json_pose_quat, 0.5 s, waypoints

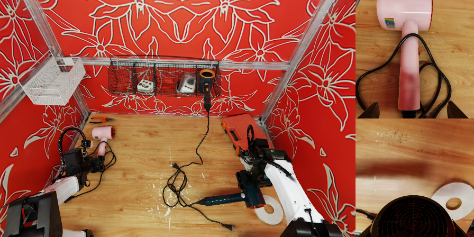R 236 -321 140, 5 -4 -100, 14 -99 4, 73. L 368 382 85, 77 5 -63, 9 -100 3, 71. Camera -81 -18 876, 68 0 -73, 3 -100 2
{"right": {"position": [0.236, -0.321, 0.140], "rotation": [0.020, 0.997, 0.069, 0.026], "gripper": 0.073}, "left": {"position": [0.368, 0.382, 0.085], "rotation": [0.006, -0.903, -0.049, -0.428], "gripper": 0.071}}

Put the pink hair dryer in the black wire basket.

{"right": {"gripper": 0.032}, "left": {"position": [0.369, 0.385, 0.076], "rotation": [0.014, -0.905, -0.049, -0.423], "gripper": 0.070}}
